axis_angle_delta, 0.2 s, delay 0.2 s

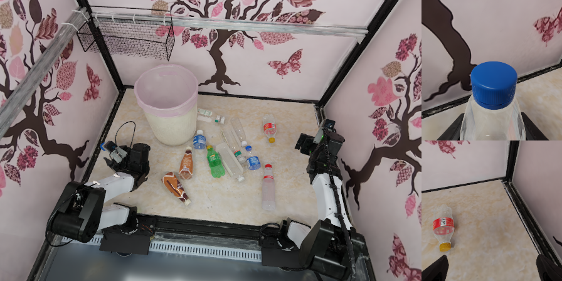R 349 -397 208, 84 -22 -49, -25 -97 0, 89. L 248 421 129, 44 88 -21, 90 -44 3, 52. Camera -156 -14 935, 54 3 -84, 9 -100 2

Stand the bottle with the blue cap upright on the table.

right position: 0.0 0.0 0.0; rotation: -0.23 0.93 -0.28 0.1
left position: -1.2 0.6 -2.2; rotation: 0.57 0.17 0.81 3.8; gripper: 1.2
